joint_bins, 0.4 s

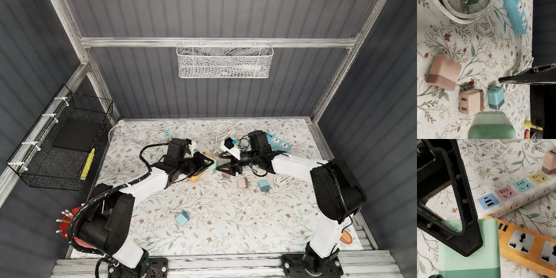R joints 24 106 63 4 -50 -26, 358 2 147, 13 91 -40, 98 -19 -10, 66. L joints -24 91 52 3 32 -54, 350 48 153, 39 -76 -51, 2 -55 83, 26. Camera -114 66 874, 64 -2 -77, -3 -100 0

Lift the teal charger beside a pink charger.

123 95 101 113 167 148 177 139 112 133 91 122 146 1
